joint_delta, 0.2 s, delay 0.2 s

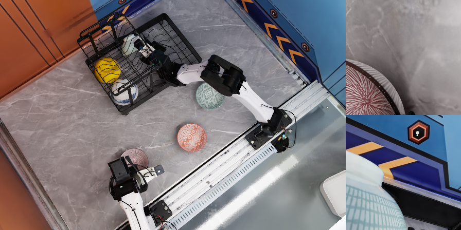R joints 26 140 85 41 34 -20, 599 -117 81, 97 -14 -19, -4 -90 44, 10. L joints -12 55 27 -47 16 90, 158 224 50, 18 -31 -93, -95 21 -25, 6. Camera -53 215 1426, 23 -17 -96, -60 -80 0

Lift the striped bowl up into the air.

R495511503480457533490 L499497500494499497494
